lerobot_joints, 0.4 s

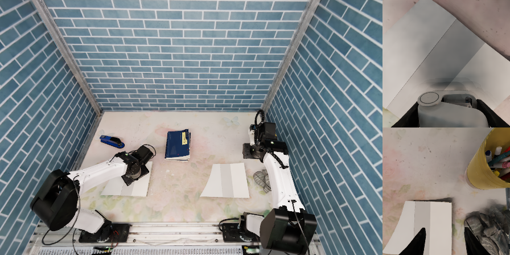R joints -10 70 64 -54 -5 -8, 300 -340 189, 49 0 -87, -1 -100 -1, 50. L joints -33 85 49 -47 -19 -70, 245 210 54, 26 21 -94, 62 -79 0, 65. Camera -134 -58 887, 64 -1 -77, -1 -100 1
{"right_j1.pos": -9.5, "right_j2.pos": 70.3, "right_j3.pos": 63.9, "right_j4.pos": -54.0, "right_j5.pos": -4.6, "right_j6.pos": -7.7, "right_grip.pos": 53, "left_j1.pos": -32.5, "left_j2.pos": 85.4, "left_j3.pos": 48.5, "left_j4.pos": -46.5, "left_j5.pos": -18.6, "left_j6.pos": -69.8, "left_grip.pos": 69}

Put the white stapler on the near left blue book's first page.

{"right_j1.pos": -9.5, "right_j2.pos": 70.3, "right_j3.pos": 63.9, "right_j4.pos": -54.0, "right_j5.pos": -4.6, "right_j6.pos": -7.7, "right_grip.pos": 53, "left_j1.pos": -33.2, "left_j2.pos": 86.9, "left_j3.pos": 45.3, "left_j4.pos": -42.5, "left_j5.pos": -19.3, "left_j6.pos": -70.6, "left_grip.pos": 58}
